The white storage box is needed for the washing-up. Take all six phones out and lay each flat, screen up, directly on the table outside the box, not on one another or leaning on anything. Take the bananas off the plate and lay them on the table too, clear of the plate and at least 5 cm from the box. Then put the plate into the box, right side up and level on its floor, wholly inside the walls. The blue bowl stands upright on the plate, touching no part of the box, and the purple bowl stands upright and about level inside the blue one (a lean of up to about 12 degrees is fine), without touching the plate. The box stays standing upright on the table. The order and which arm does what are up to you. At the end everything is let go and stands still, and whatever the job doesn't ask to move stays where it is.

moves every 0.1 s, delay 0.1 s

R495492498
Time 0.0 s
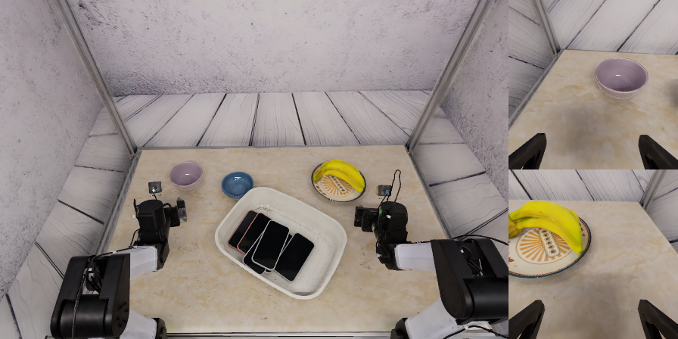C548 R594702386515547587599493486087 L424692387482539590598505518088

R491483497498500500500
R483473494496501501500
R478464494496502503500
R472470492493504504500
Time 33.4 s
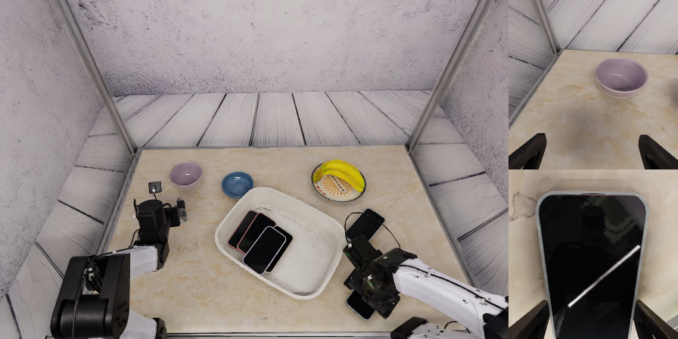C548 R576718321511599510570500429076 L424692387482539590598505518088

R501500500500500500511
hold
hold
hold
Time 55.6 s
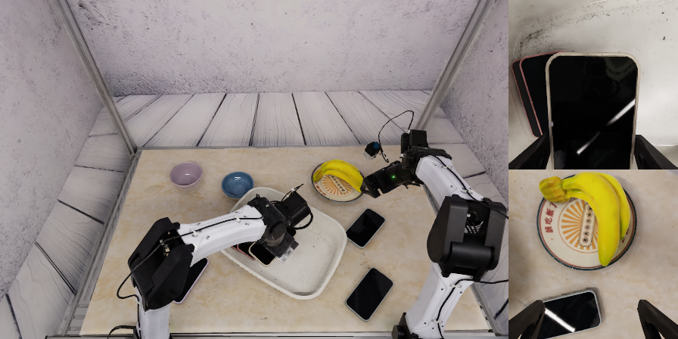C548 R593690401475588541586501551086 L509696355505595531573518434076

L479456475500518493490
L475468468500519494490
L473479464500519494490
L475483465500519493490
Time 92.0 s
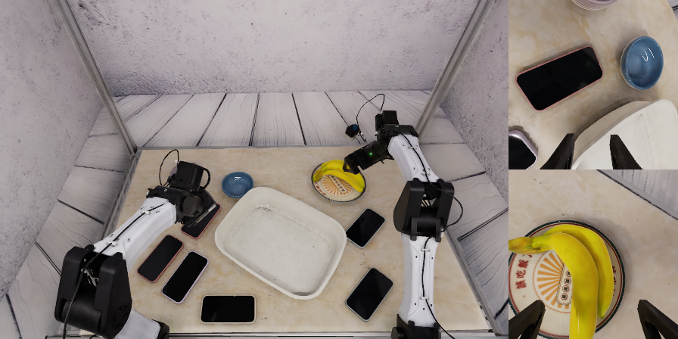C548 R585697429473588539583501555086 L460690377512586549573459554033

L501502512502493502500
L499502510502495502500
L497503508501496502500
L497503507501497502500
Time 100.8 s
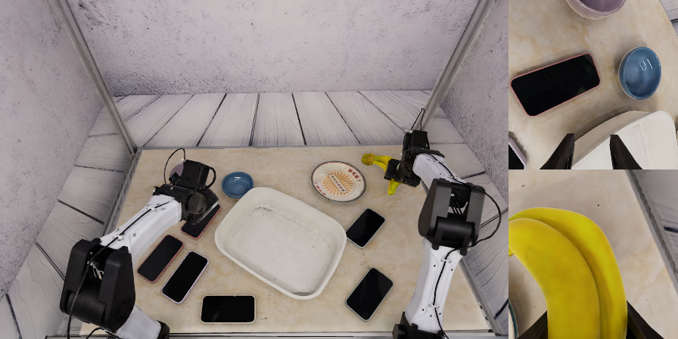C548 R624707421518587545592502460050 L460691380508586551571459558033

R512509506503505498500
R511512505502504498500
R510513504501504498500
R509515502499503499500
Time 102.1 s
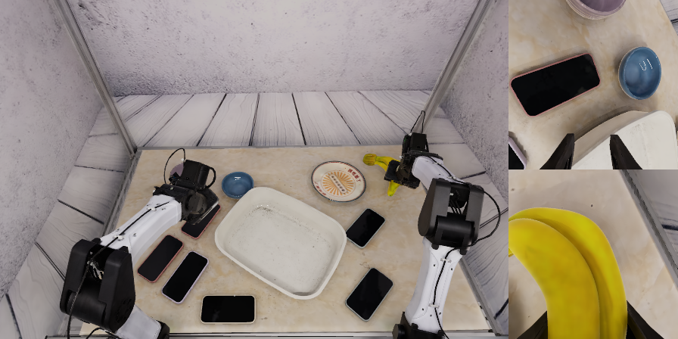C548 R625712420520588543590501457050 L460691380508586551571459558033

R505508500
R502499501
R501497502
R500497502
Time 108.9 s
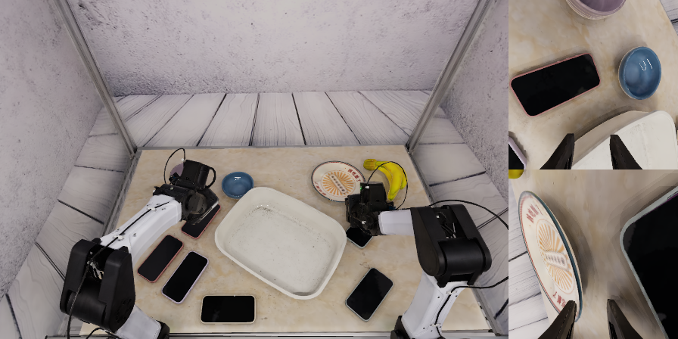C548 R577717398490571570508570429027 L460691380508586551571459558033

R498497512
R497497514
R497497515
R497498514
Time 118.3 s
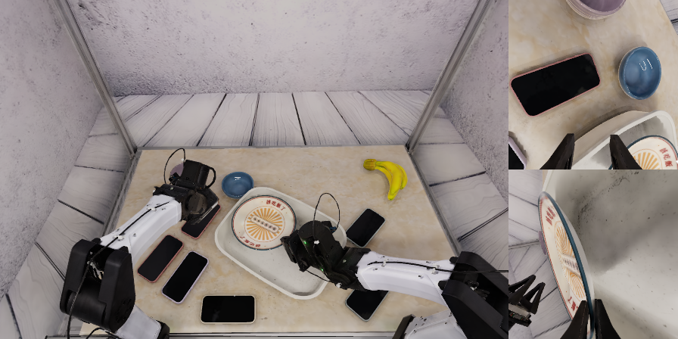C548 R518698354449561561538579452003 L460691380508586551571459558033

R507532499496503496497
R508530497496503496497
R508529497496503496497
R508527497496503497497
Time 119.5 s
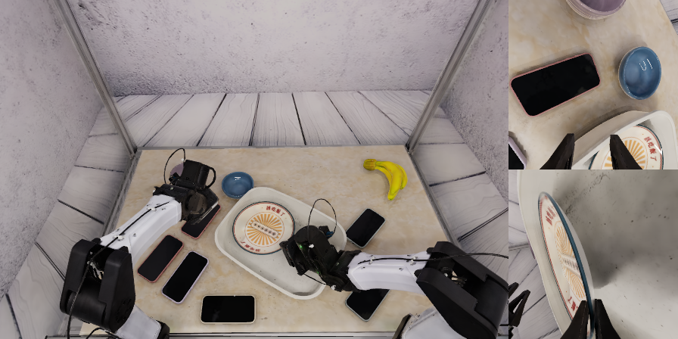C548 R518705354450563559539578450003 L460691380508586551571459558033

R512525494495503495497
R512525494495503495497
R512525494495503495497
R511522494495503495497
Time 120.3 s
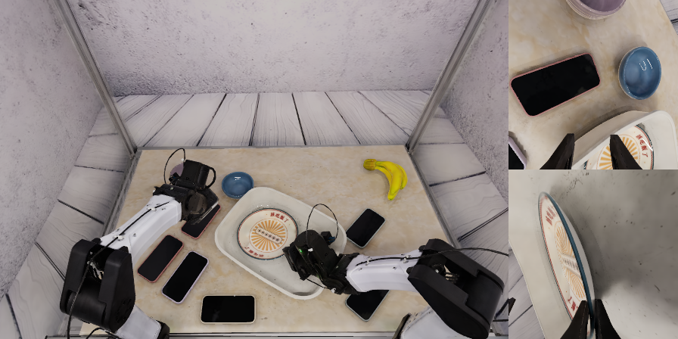C548 R520711353454567558540574447003 L460691380508586551571459558033

R501502499
R501502499
R501502499
R501502499
R501502499
R501502499
R501502499
hold
R501502499
R500501499
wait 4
R501501499499500499529
R500501499499500499529
R501502499499500499520
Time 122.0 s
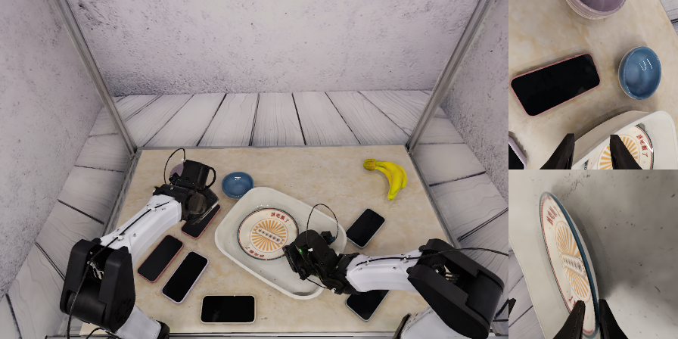C548 R520710353454567559540574447031 L460691380508586551571459558033

R501502499
R501502499
R501502499
R505496494 L503502509499499500500
R509489489 L507503517498499501500
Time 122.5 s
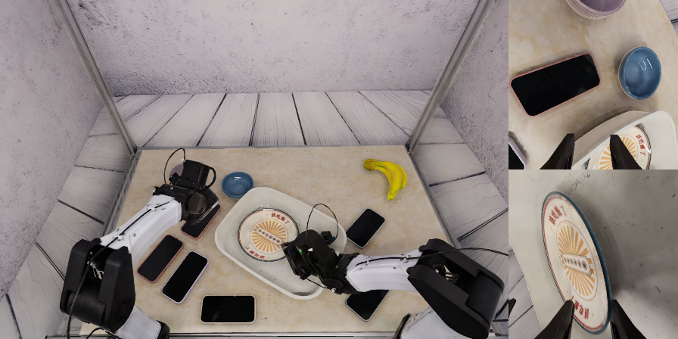C548 R521711353454567558541574446031 L460691380508586551571459558033

R512478489 L512504528495497502500
R514471490500502500500 L514505534492496503500
R518475498498505499519 L514507536489494503500
R523485506495507496519 L511510533487492504500
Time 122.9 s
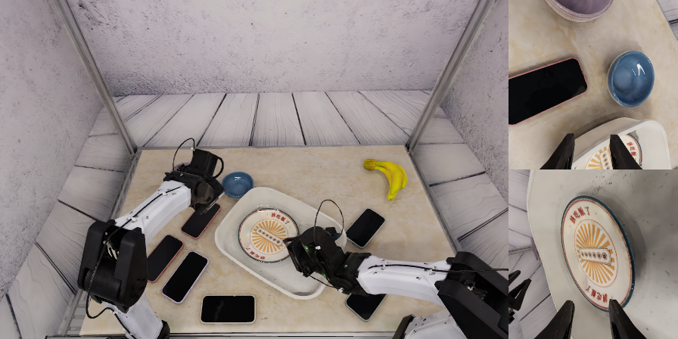C548 R522698352452561562536579450040 L466690391507588547570462561033

R527493512493509494536 L509516529486492504500
R530497516493510494526 L508521525484492505500
R529497516494509495524 L507527521483492505500
R526498514494508496512 L505528517484492505500
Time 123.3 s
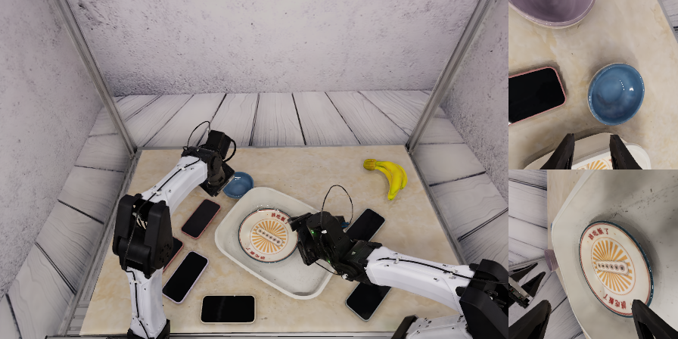C548 R528691360459562566531578446080 L471693404503592539566469569033

R521501509494506496507 L501526507486494505500
R516503506494504496500 L498527499488495505500
R514506504494503496500 L496525496490496505500
R514508503494503496500 L497525498492497504500
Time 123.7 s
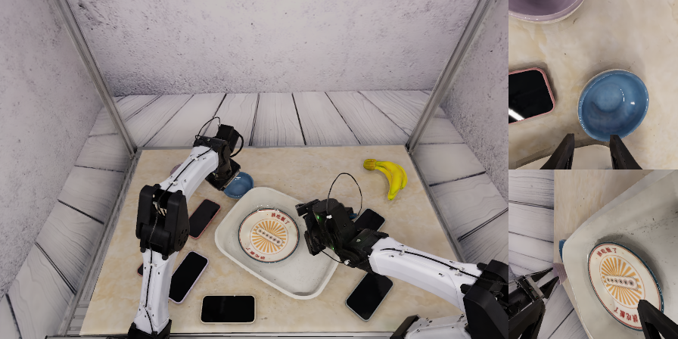C548 R532687366464562569527578444086 L472698407500595530563477574033

R512510502494502496500 L497524499494498504500
R510512500494501496500 L497522500495498503500
R509513499494501496500 L497519500496499503500
R507516499494501496500 L498516500496499503500
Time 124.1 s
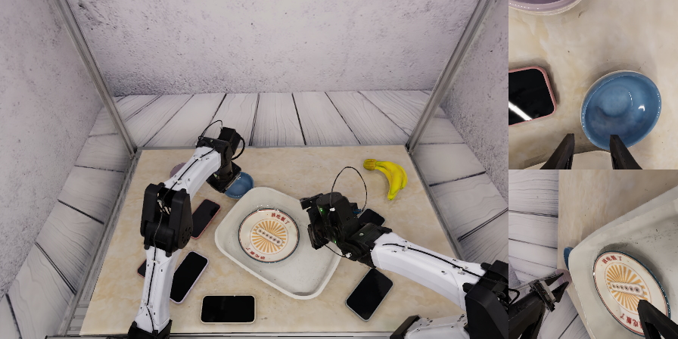C548 R535685369467562571525578443086 L472702407499596527562480576033

R506519500494501496500 L498514500497499503500
R506520501494501496500 L498512500497499503500
R506518500494501497500 L497511500497499503500
R505514499495500498500 L497511500497499503500
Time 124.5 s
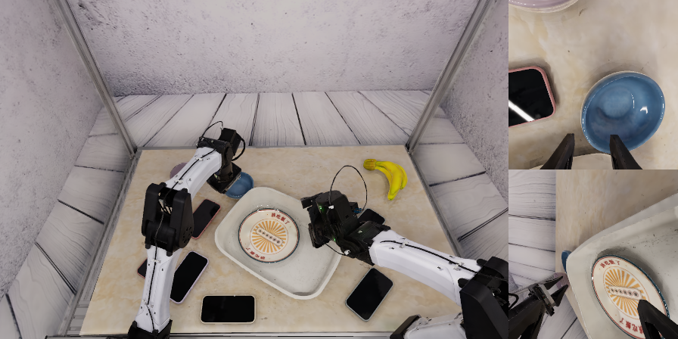C548 R536687370469564570525577441086 L472703408499596526562480576033

R503511497496500498500 L497511499497499503500
R502512496496499498500 L497511498497499502500
R501512496496499498500 L498507498
R501512496496499498500 L499502499
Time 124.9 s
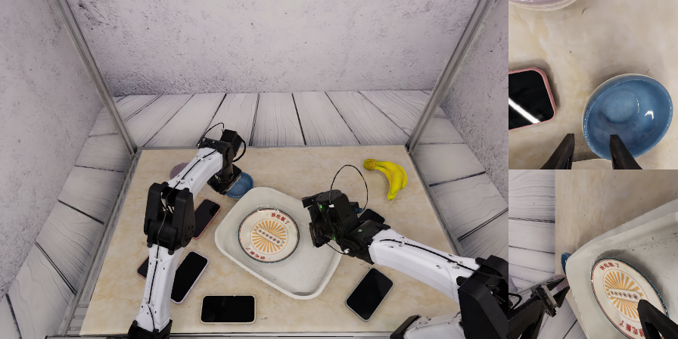C548 R536687371469564570525576441086 L472706407497597524562483577033

R501511496496499498500
R501508496497499499500
R501506496497499499500
R501505497
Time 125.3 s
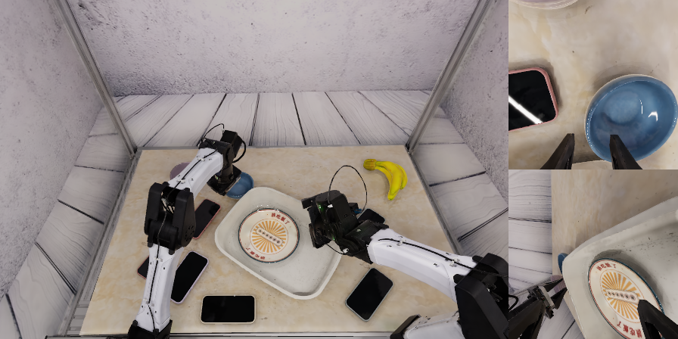C548 R536689370469566568526575439086 L472706407497597524562483577033

R502504497
R501503498
R501502499
hold
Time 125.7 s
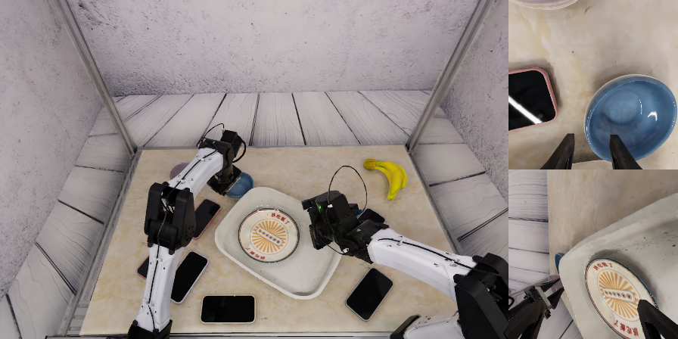C548 R537689370469567567527574438086 L472706407497597524562483577033

hold
L502506501
L503511502
L504511502501501500500
L503515501
L501518499
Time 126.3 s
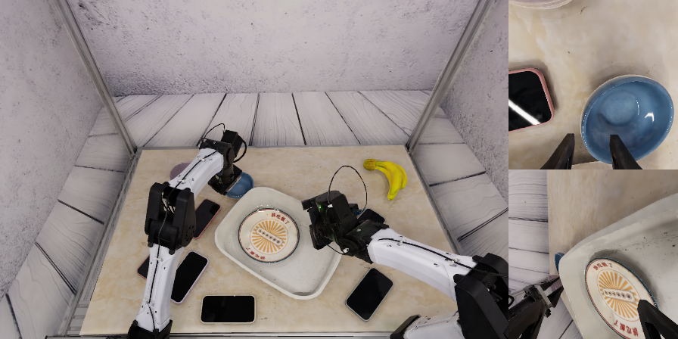C548 R537689370469567567527574438086 L473706408497597525562482576033

L500519498
L499518498
L499518499
L499517499
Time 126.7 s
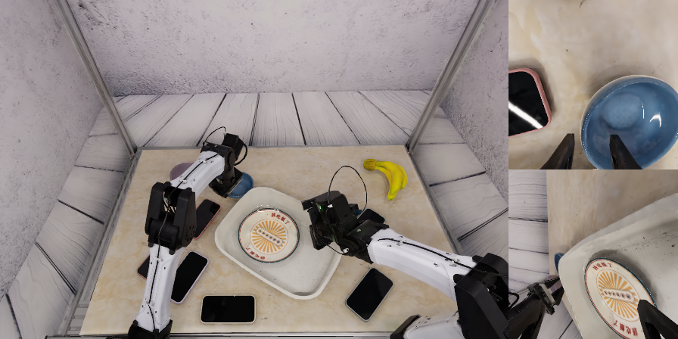C548 R537690370469567567527574438086 L473710408497597525562482576033

L499517499
L499514498
L499512498
L499510498
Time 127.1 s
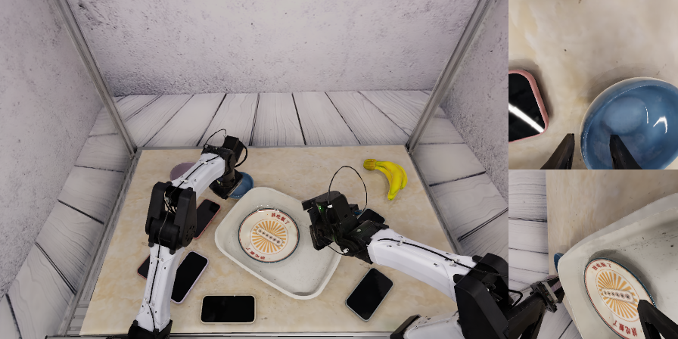C548 R537690370469568567527574438086 L473712408497597526562481576033

L499509497
L498509497
L498509496
L499508497
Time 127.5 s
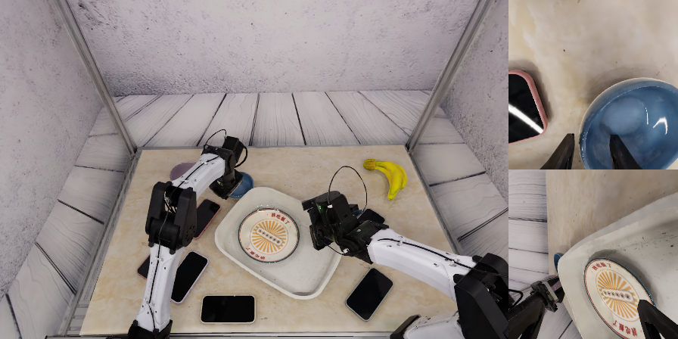C548 R537690370469568567527574438086 L473712408497597525562482576033

L499505498
L500502500
hold
hold
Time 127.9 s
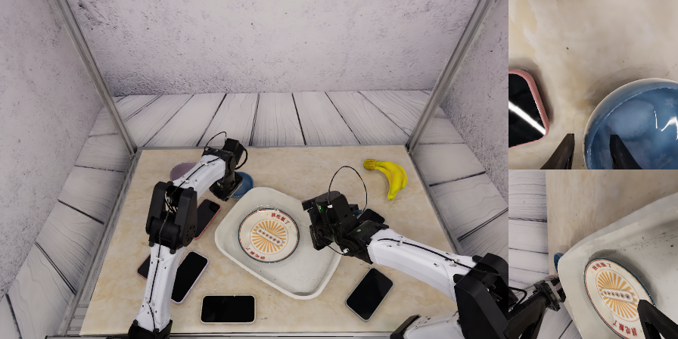C548 R537690370469568567527574438086 L473714408497597525562483576033

hold
L500500500500500500468
L500500500500500500468
L500500500500500500488
L500499500500500500493
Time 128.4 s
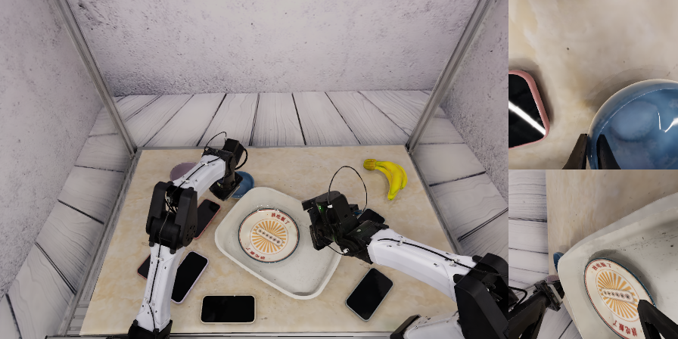C548 R537690370469568567527574438086 L472714408496597524562483577008

L500499500500500500493
L500499500500500500493
L499488504502500499493
L498478508505500499493
L496464510506502498493
L494450512508503498493
L494437513509508498493
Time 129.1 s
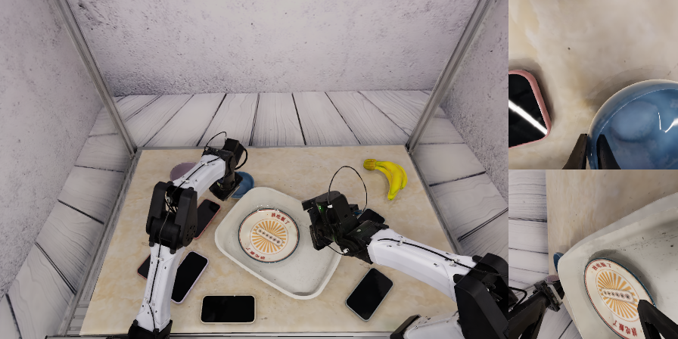C548 R537690370469568567527574438086 L472712408496597524563484576008

L493429512510512497493
L495424504510517497493
L499421496510521497493
L507423485510524496493
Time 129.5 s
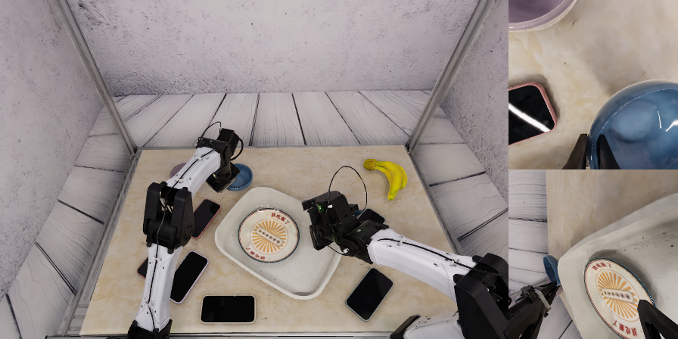C548 R537690370469567567527574438086 L470700408499596527574483565008

L513426479510526496493
L520439471509526496493
L524453465507526497493
L531471463505527497493
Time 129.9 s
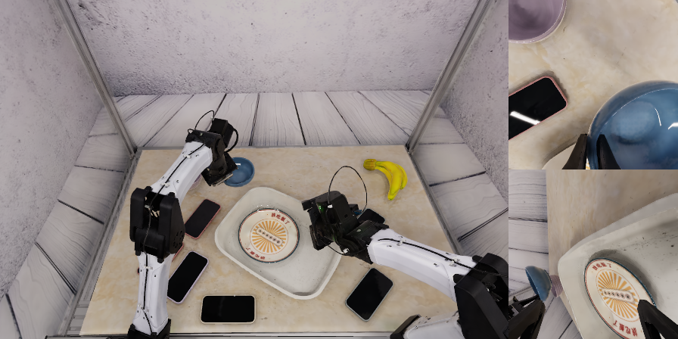C548 R537690370469567567527574438086 L472688401504595530585481548008

L535480465506527496493
L535486469506527495493
L533488474508526494493
L533488478509525493493
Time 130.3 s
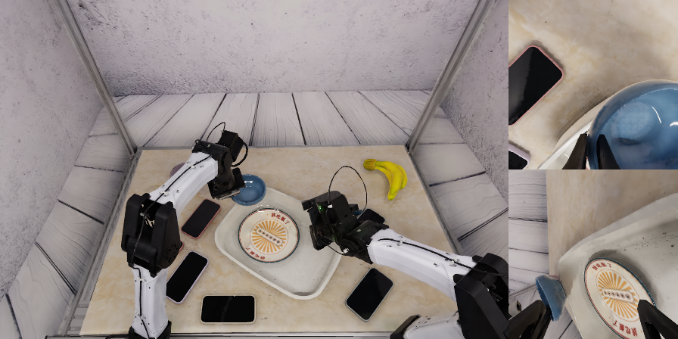C548 R537690370469567567527574438086 L480692388509597522595485526008

L533491479509525493493
L534492480509525493493
L535494481509525492493
L533497484508522492493
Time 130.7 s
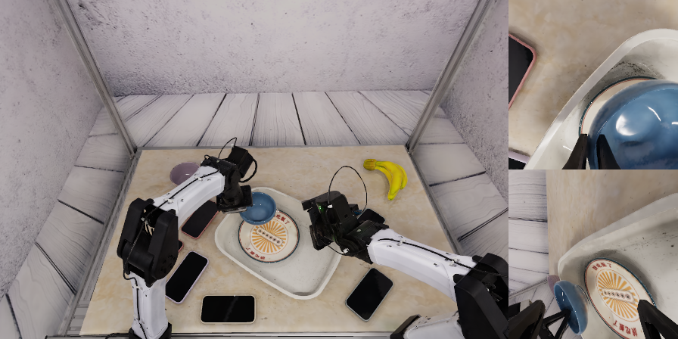C548 R537690370469567567527574438086 L488700377514597518599486500008

L531499486507519492493
L525491495508513491493
L521490500507509491493
L518492504507506491493
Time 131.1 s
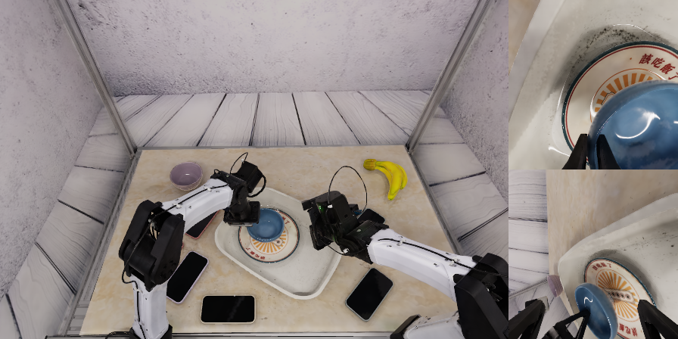C548 R537690370469567567527574438086 L492706373516598516598486489008

L515496506506504492493
L514499504504504493493
L513497505503503493493
L513499506502503494493
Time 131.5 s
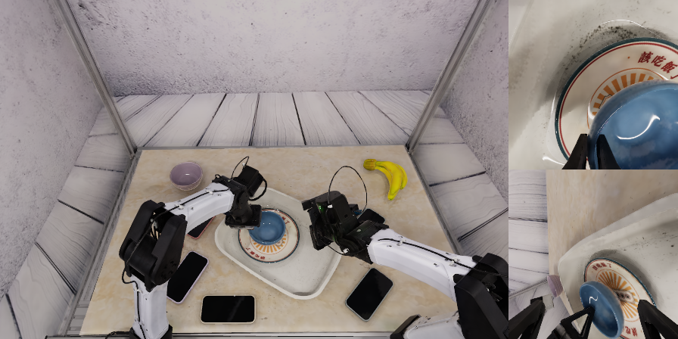C548 R537690370469567567527574438086 L493708373517597517598485486008

L512502504501502494493
L511502503501502495493
L509500500500502495493
L508498499500502495493
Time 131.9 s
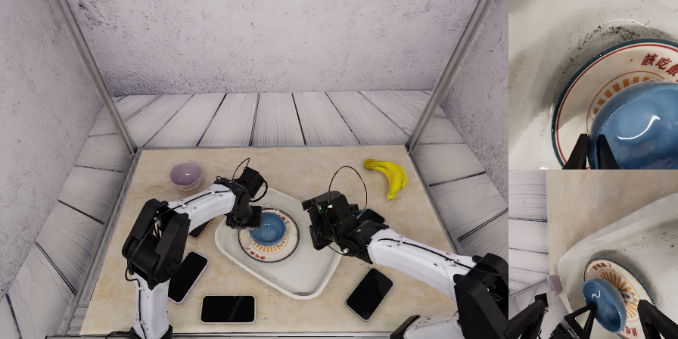C548 R537690370469567567527574438086 L493711373517597517598485486008

L507498498499502496493
L506500497498502496493
L507499498498502496493
L507499498498502496493
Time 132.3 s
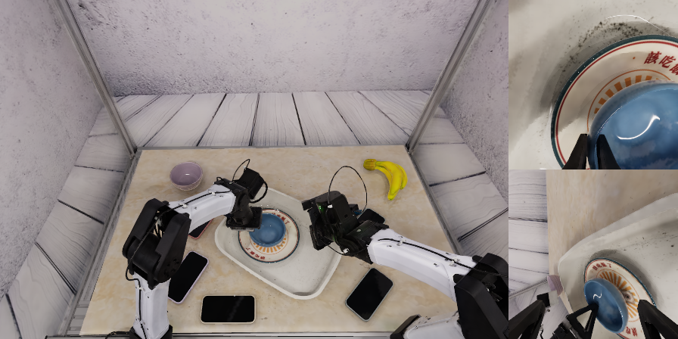C548 R537690370469567567527574438086 L493712373517597516598485486008

L507498498499502496493
L506498498499502496493
L506498498499502497493
L506498498499502497493
L505498499499501497493
L504498499
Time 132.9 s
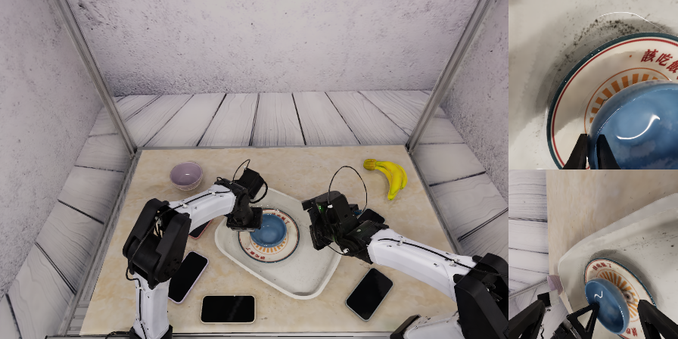C548 R537690370469567567527574438086 L494712372519597515597483485008

L502498500
L501498501
L500498502
L500498502
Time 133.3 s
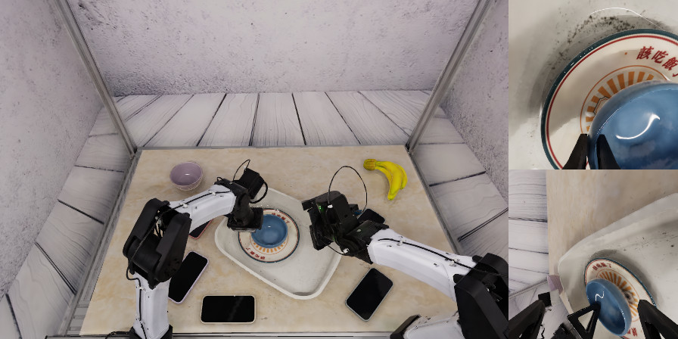C548 R537690370469567567527574438086 L495712372520597514597482485008

L500498502
L500498502
L500498502
L500498502
L500498502
L500498502
L500498501
L500498501
L500498502
L500498501
L500498501
L500498501
L500498501
L500498501
L500498501501500500525
L500498501501500500525
L500498501501500500519
hold
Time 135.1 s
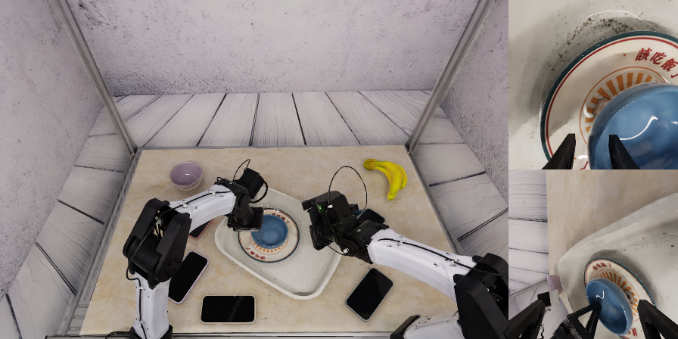C548 R537690370469567567527574438086 L495712372521597514597482485032

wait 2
L499490499
L499480499
L497468501501501501500
L493460502501502501500
L485461505501505503500
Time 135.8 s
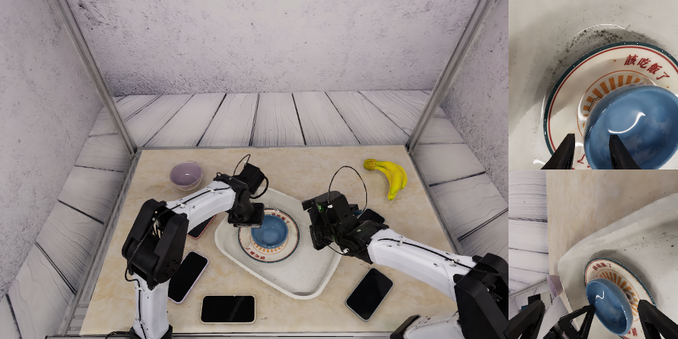C548 R537690370469567567527574438086 L496702375522596517597480483032

L478466507501508506500
L468474511502511508500
L464480513502513510500
L462485515503515511500
